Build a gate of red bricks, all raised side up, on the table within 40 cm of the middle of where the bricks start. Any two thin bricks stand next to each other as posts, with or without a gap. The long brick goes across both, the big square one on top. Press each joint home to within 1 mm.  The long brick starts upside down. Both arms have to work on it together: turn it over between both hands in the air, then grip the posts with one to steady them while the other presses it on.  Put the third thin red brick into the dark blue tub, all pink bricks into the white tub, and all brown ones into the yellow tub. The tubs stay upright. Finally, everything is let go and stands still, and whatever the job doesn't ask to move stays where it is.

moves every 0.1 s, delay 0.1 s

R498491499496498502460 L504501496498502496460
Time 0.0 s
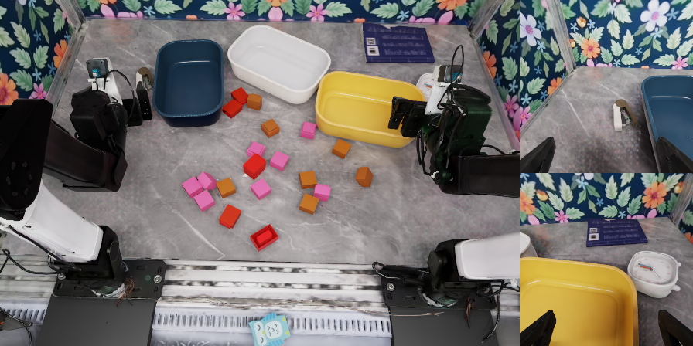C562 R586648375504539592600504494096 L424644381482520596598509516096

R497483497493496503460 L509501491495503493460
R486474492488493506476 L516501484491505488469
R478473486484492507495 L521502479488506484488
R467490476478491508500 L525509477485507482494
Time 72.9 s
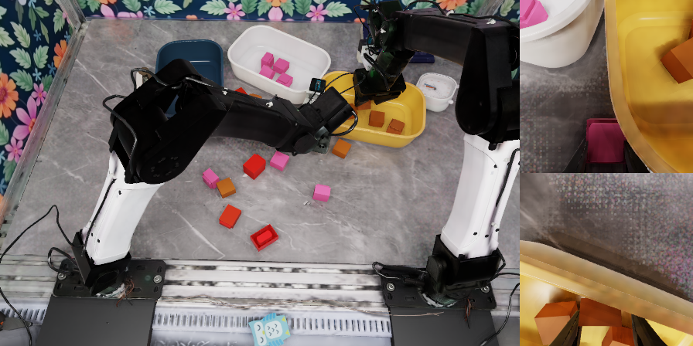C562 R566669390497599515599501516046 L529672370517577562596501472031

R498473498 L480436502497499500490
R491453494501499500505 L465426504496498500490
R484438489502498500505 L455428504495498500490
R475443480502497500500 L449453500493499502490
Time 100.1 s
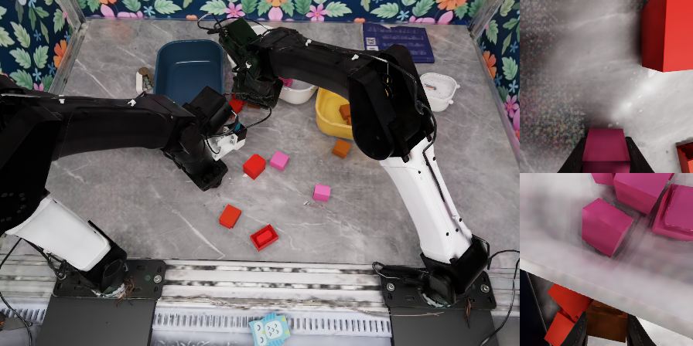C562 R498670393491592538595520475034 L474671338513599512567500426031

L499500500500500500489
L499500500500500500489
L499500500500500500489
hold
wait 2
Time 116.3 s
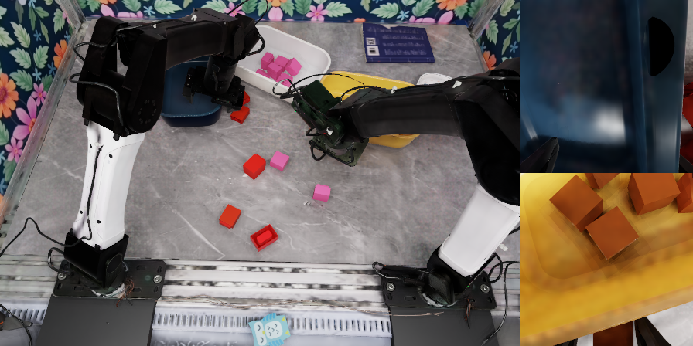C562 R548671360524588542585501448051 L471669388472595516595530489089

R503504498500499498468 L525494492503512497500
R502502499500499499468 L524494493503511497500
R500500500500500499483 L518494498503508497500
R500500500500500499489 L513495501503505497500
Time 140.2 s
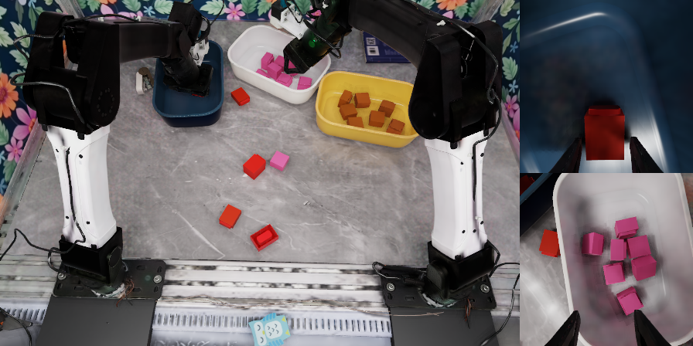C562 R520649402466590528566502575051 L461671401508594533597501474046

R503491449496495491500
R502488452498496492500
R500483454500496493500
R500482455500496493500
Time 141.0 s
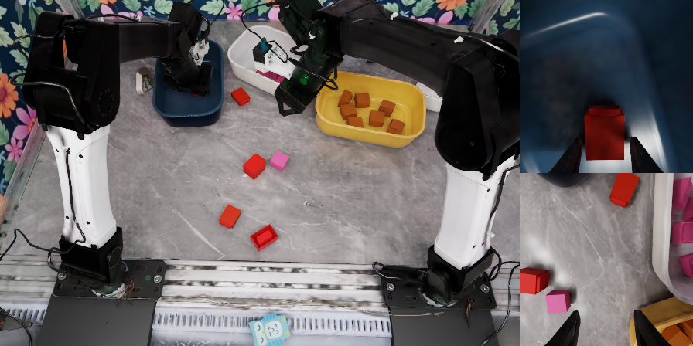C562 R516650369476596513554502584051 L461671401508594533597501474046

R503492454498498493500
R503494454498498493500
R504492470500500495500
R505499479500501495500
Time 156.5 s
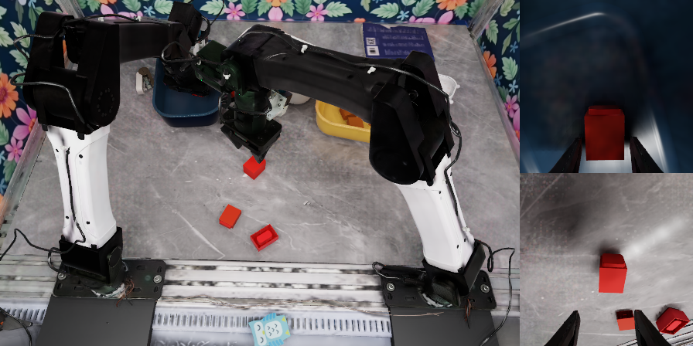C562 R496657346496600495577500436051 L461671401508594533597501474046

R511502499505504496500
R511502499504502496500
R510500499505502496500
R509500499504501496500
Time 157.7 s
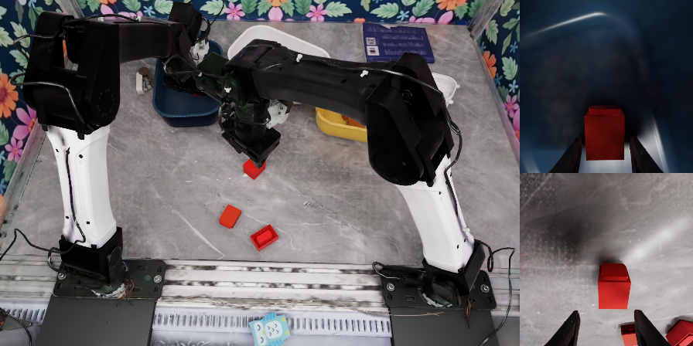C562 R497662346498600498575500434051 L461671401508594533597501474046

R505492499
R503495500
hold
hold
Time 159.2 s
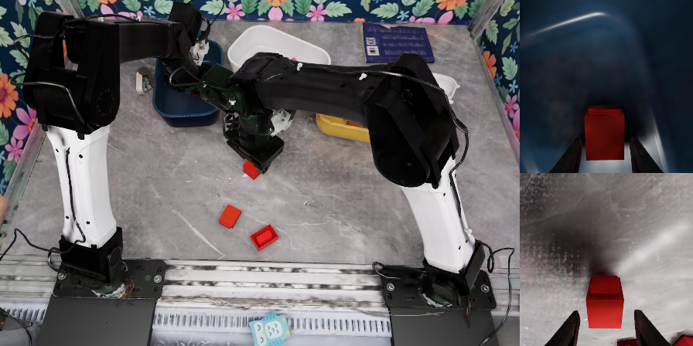C562 R498667346499600500575501434051 L461671401508594533597501474046

R499520499
R500519498
R501520497
R502517497
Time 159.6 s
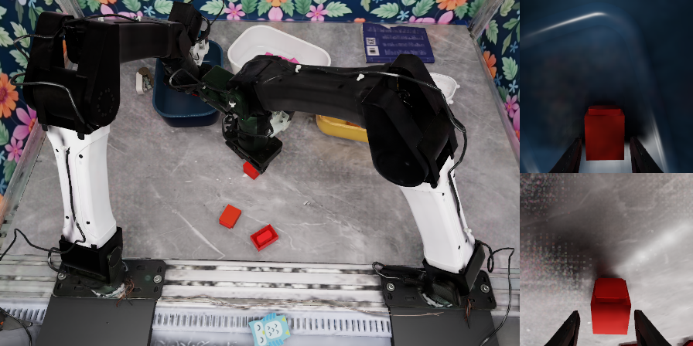C562 R498669347498600501575502434051 L461671401508594533597501474046

R501511498
R499503499
R498499500500499501468
R499498500500499501468
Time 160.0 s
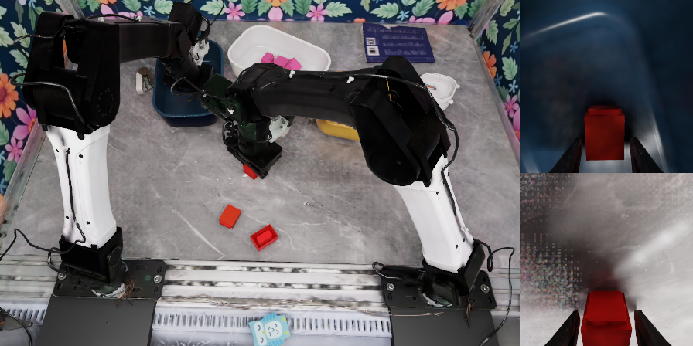C562 R498672346500600499575500434036 L461671401508594533597501474046

R499498500500500501483
R500498500500500501489
R500499499500500500489
R500499499500500500489
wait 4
R501486499
R501474499
R501466499
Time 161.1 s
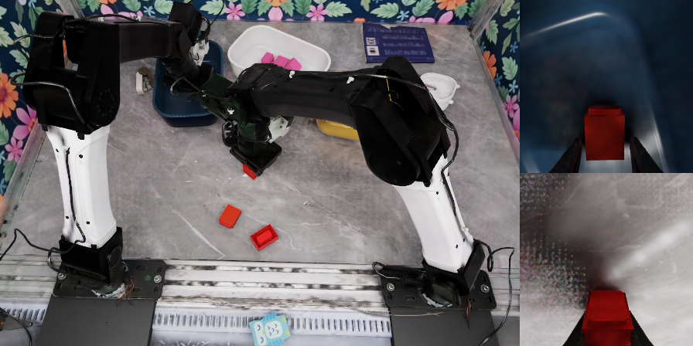C562 R498672346500600499575499434031 L461671401508594533597501474046

R499459501
R499465501
R500473500
R500481500
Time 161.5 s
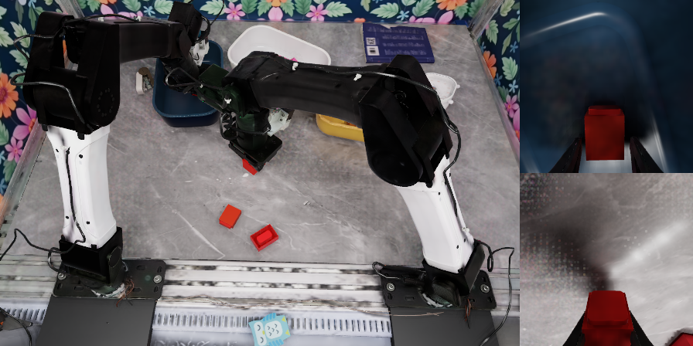C562 R498666346501600498575498434031 L461671401508594533597501474046

R499485501
R498485502
R497485503502500503490
R497486503502500503490
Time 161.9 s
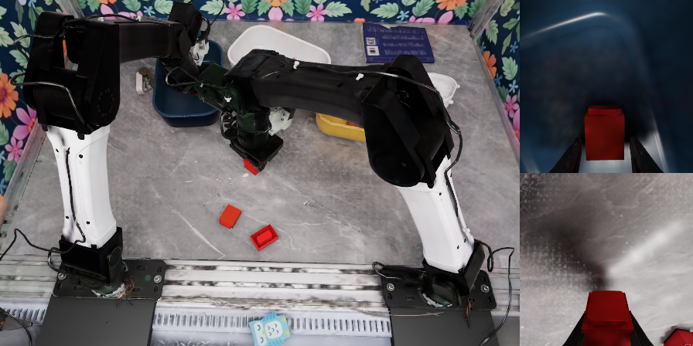C562 R499665345502600498575498434031 L461671401508594533597501474046

R498489503
R499494502
hold
R501502500
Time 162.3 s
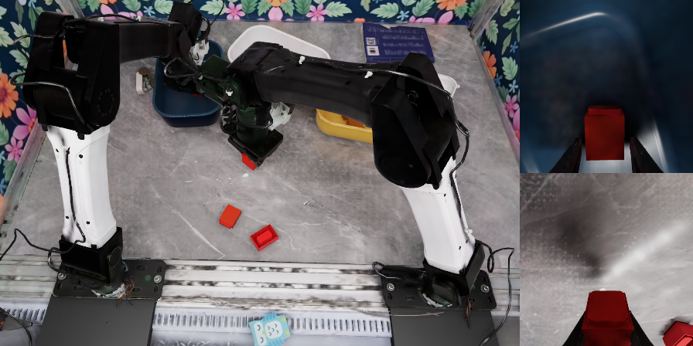C562 R498661346499600500575501434031 L461671401508594533597501474046

R501502500
R500502500
R500502500
R500502500
R501502500
hold
R501502500
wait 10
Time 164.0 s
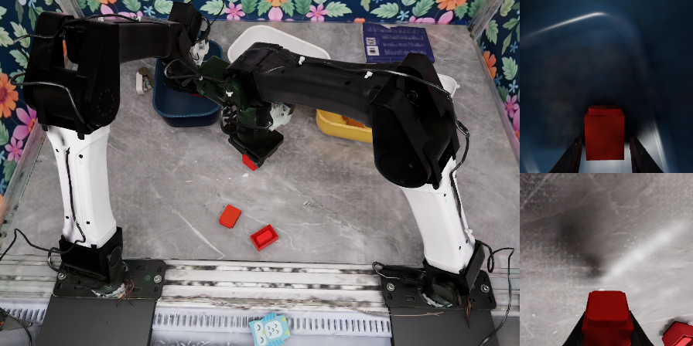C562 R498662346499600500575500434031 L461671401508594533597501474046

R501501502500495500490
R503501502500489500490
R506501504500482500490
R508501504500477500490
R510499507501474500490
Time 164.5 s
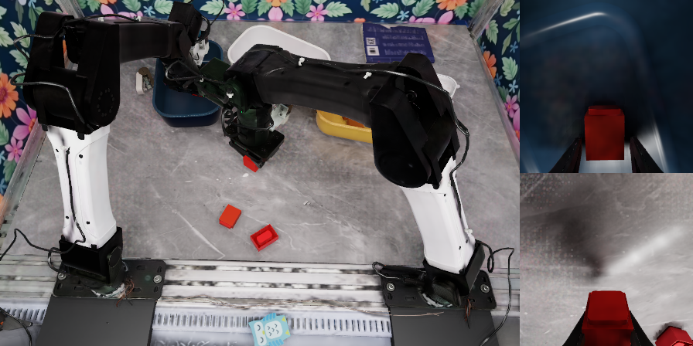C562 R499663345500600498583499444031 L461671401508594533597501474046

R510497508501472501490
R509495509502470502490
R508493509502469502490
R508494509502469502490
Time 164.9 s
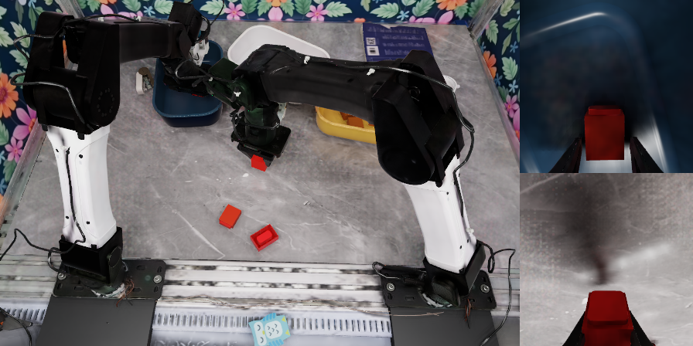C562 R503664347501600498594498467031 L461671401508594533597501474046

R507494508502469502490
R508495508502469501490
R508495508502468502490
R508495509502468502490
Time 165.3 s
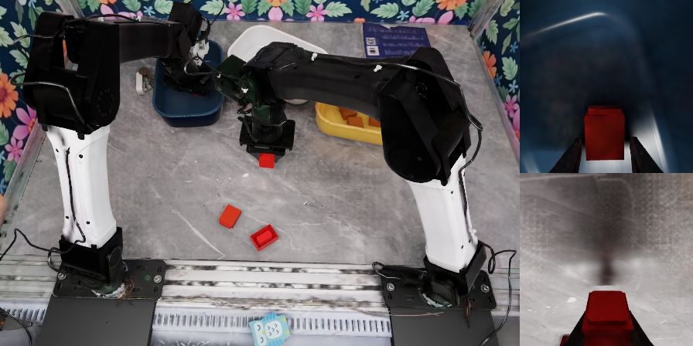C562 R506664348502600497600498492031 L461671401508594533597501474046

R509495509502468502490
R508495510502469502490
R508495509502469502490
R507495509502469502490
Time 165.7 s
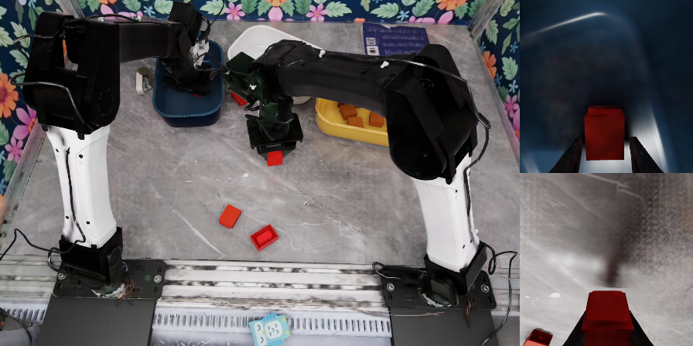C562 R510665350502600497597499524031 L461671401508594533597501474046

R507494509502468502490
R507494509502468502490
R508495509502468502490
R508495509502468502490
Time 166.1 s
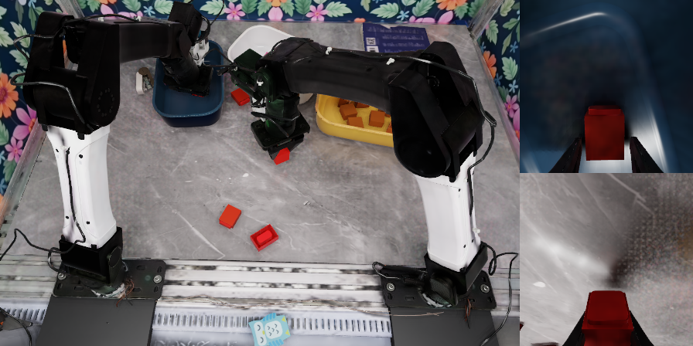C562 R513665352502600497586500550031 L461671401508594533597501474046

R508495509502469502490
R508495509502469502490
R508495509503469502490
R508495509503468502490
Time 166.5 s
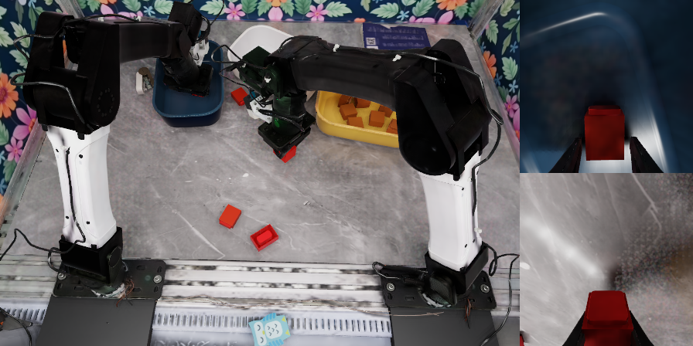C562 R515665353502600497571501570031 L461671401508594533597501474046

R508495510503468502490
R507496510503468502490
R507497509502469502490
R506499508502469501490
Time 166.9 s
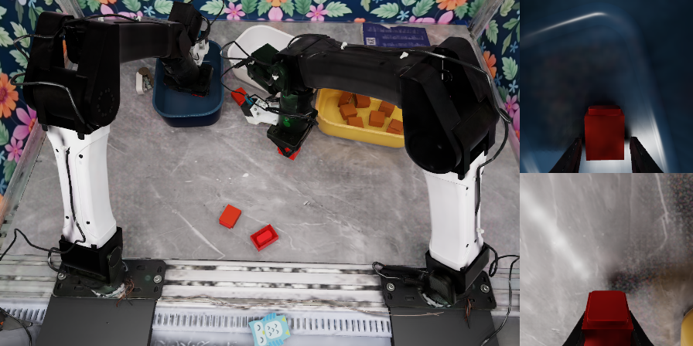C562 R518666355502600497548502587031 L461671401508594533597501474046

R505499508502469501490
R504503507502477501490
R505507506502485501490
R505508506502492501490
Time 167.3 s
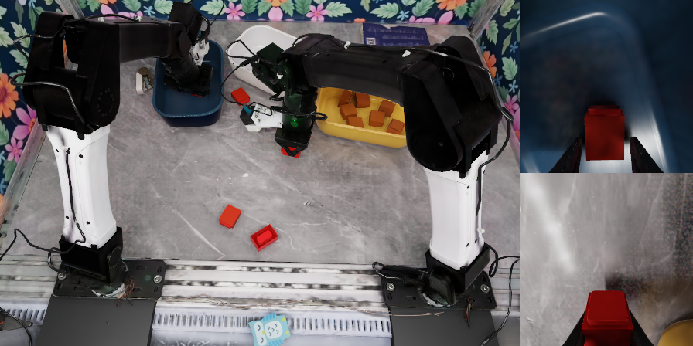C562 R520668356502600497524503597031 L461671401508594533597501474046

R503505506502495501490
R500504507502497502490
R499505506502498501490
R500507504
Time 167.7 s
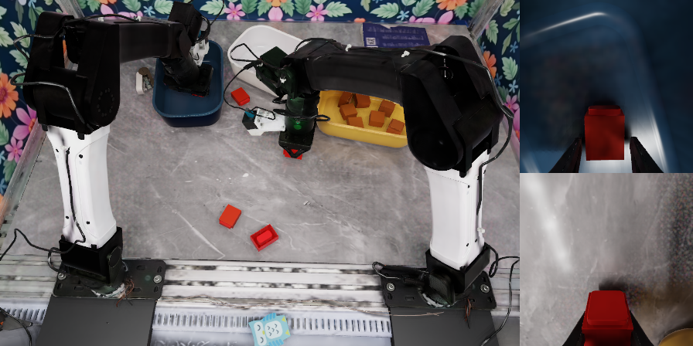C562 R521669357501600498521502598031 L461671401508594533597501474046

R500509503
R500509503
R500507503
R501506503
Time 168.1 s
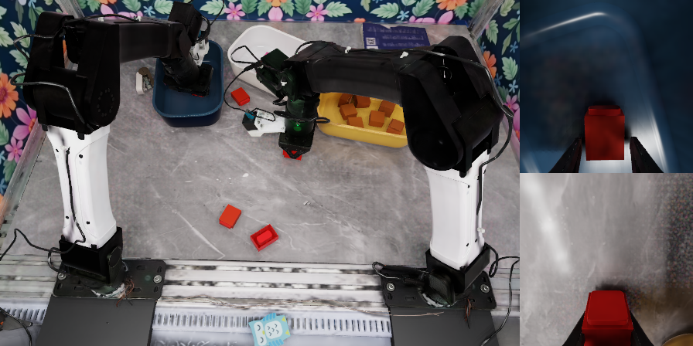C562 R521671357500600499521501598031 L461671401508594533597501474046

R501506502500499500523
R502506501500499499523
R502505501500499499516
R501504502
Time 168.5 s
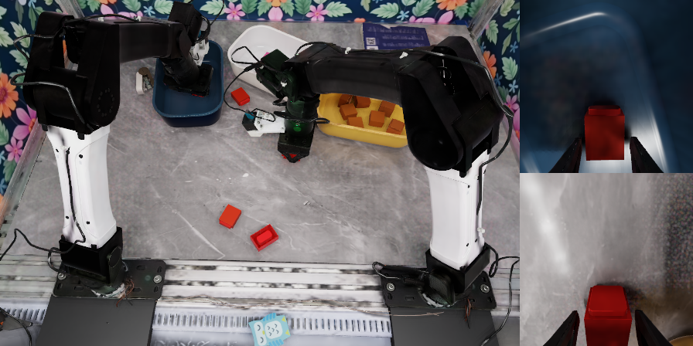C562 R521671357500600499520501598053 L461671401508594533597501474046

R501504501
R501504501
R501503500
R501503499
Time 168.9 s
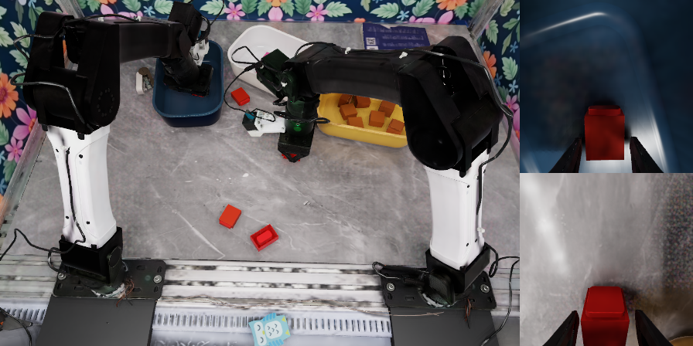C562 R521672358500600500520500598053 L461671401508594533597501474046

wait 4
R500487499 L499488498
R500473499 L498475497
R498460498501493499500 L494455489500499500500
R496449497502486498500 L491435485502498499500
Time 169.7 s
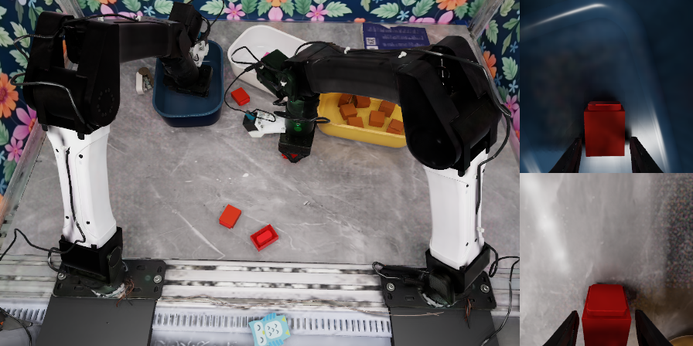C562 R521669358502600498519501598053 L461670399507595530597501474046

R493453491503482497500 L486433478503496499500
R492458485503480496500 L481443472503495499500
R490465479503480496500 L478461466501495500500
R487471477503481496500 L476481458497494500500
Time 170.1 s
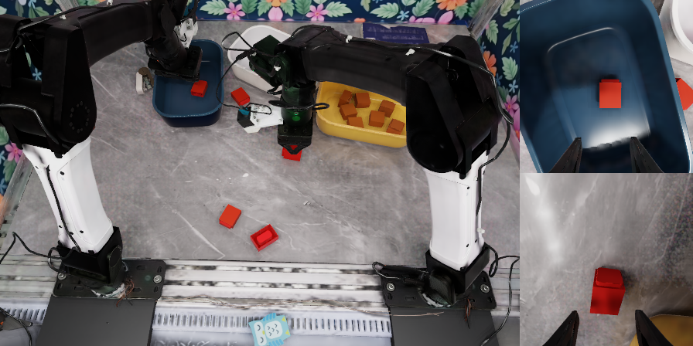C562 R519662357505600500505500600053 L458652395508593535597501476046

R485475477504482497500 L475490456497494500500
R482476477504482498500 L475491457498494500500
R480476476505481498500 L476488458500495500500
R479476475505481498500 L477486461501495500500
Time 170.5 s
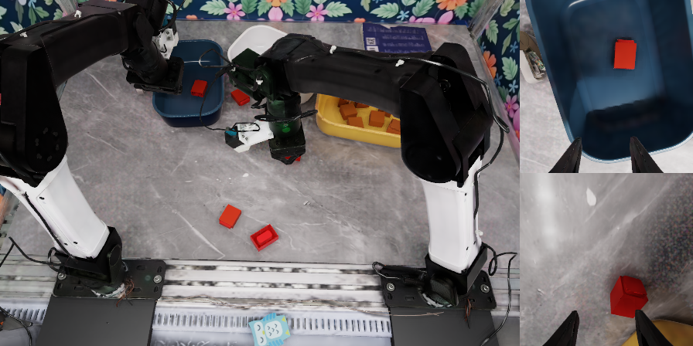C562 R513660348511599502483500599053 L449648380505594533598501482046

R481478477505483499500 L479488465501496500500
R479478473505481498500 L481491469500496500500
R476479470505479497500 L484493473500497500500
R473479467505476497500 L490496481
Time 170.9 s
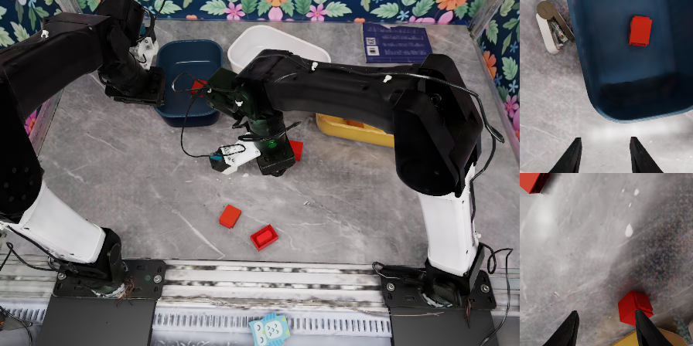C562 R506658340514599508464498593053 L442645371503594534599501487046

R472482465505475496500 L494497488
R475487464504475494500 L498498494
R476490465504476492500 L498499495
R477492465504475492500 L498499495
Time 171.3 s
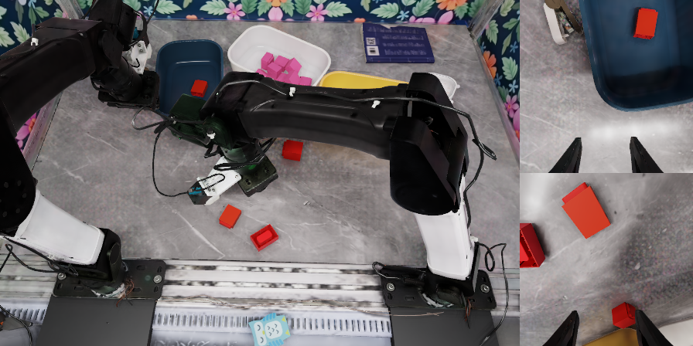C562 R497655330514598515443496582053 L441645369503594534599501488046

R477492465504475492500 L498499495
R479491466505476492500 L498499496
R481491469505478492500 L499498498
R488492477504483493500
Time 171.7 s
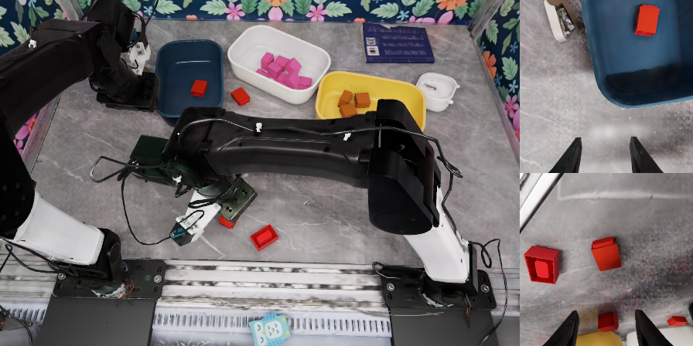C562 R487654319515596522424497565053 L441645368503594534599501488046

R492497483503485494500
R495500488503487494500
R494502489503487495500
R494501489503490496500
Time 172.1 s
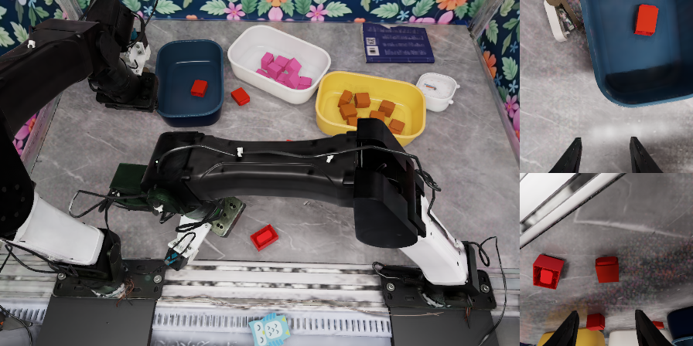C562 R483656313516595527414500552053 L441644368503594534599501487046

R497501493502493498500
R498501498502496499500
R500502501
R501505501
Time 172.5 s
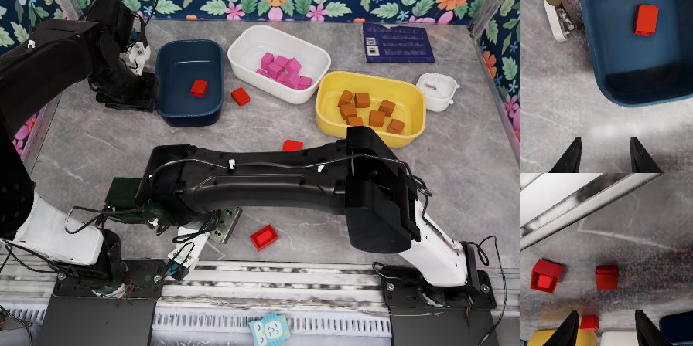C562 R482657312516594529412500547053 L441644368503594534599501487046

R502507501
R501506502
R501503502
hold
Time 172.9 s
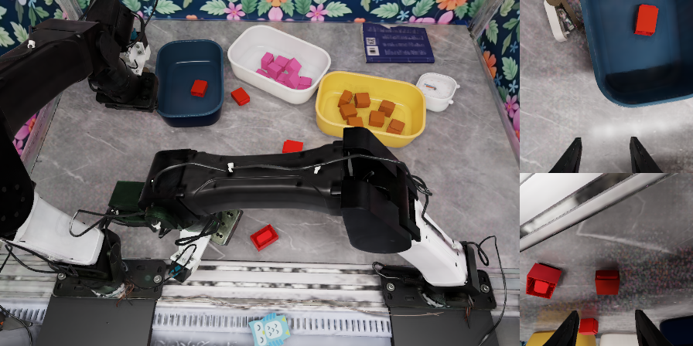C562 R482660312517594529412501547053 L441644368503594534599501487046

hold
R501498499
R502498499
R502498499
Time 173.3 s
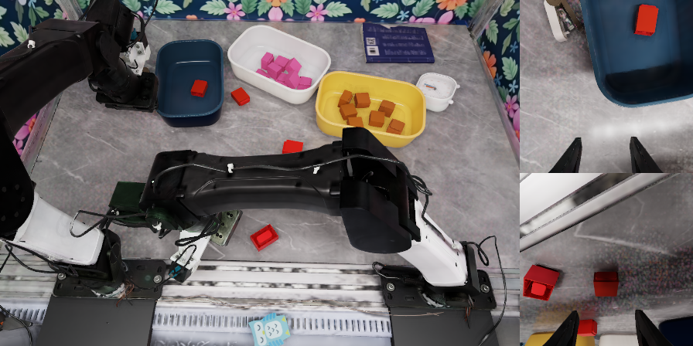C562 R482660312516594530411501546053 L441644368503594534599501487046

R501497500
R501497500
R501497500
R501497500
R501498500
R501498500
R500498500
R500498500
R500498500
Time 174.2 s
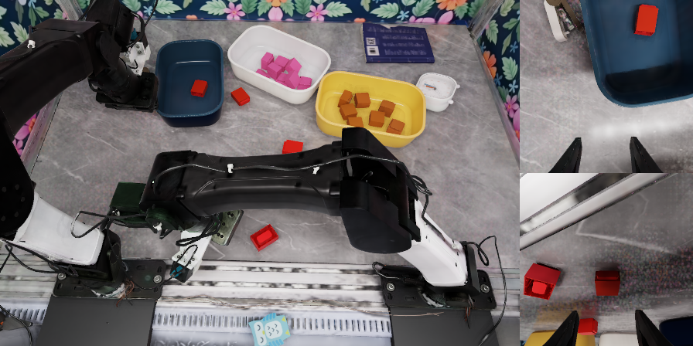C562 R482660312517594530411501546053 L441644368503594534599501487046

R499498500
R499498500
R499498500
R499498500
R499498500
R499498500
R499498500
R499498500
R499498500
R499498500
R501509505
R503520510
R504527512
R503529513
R499525512
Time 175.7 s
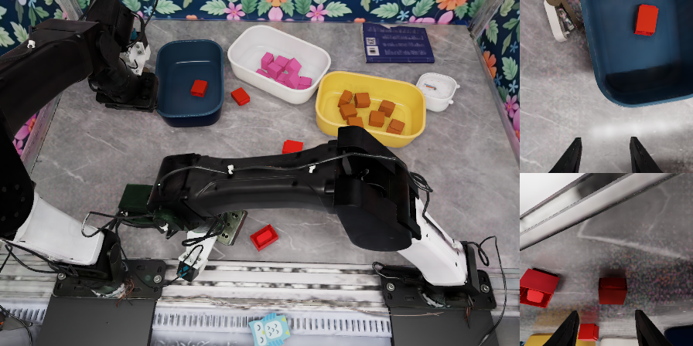C562 R485665314519594530411503546053 L441644368503594534599501487046

R497524509
R498518506
R498513504
R499510502
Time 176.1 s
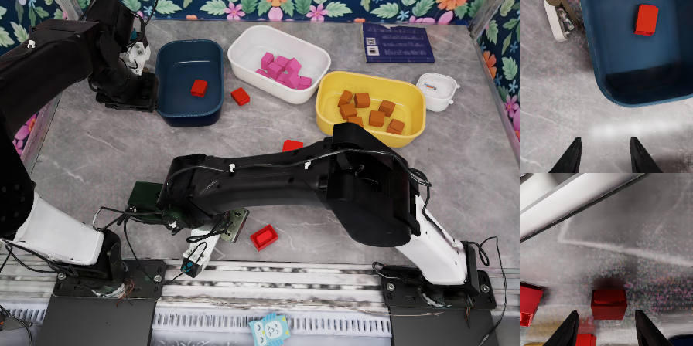C562 R484670316516594530411501546053 L441644368503594534599501487046

R501509502
R502509502
R502509502
R502508501
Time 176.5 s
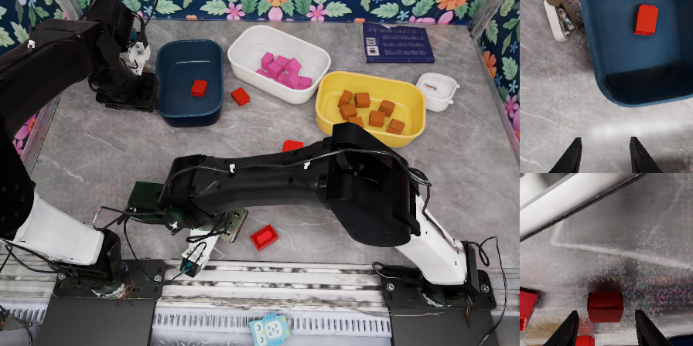C562 R484670316516594530411500546053 L441644368503594534599501487046

R502506501
R502506500500500499466
R502504500500500499466
R501503500500500499482
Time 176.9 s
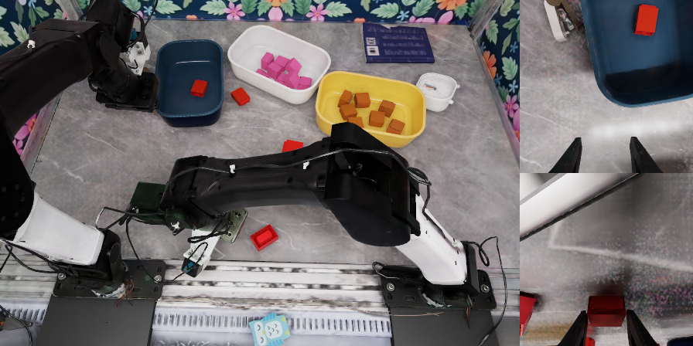C562 R484671317516594530411500546031 L441644368503594534599501487046

R500503500500500499489
R501502500500500499489
R501502500500500499489
R501502500
R500502500
R500502500
R500502500
R501492500
R501482500
R501467499
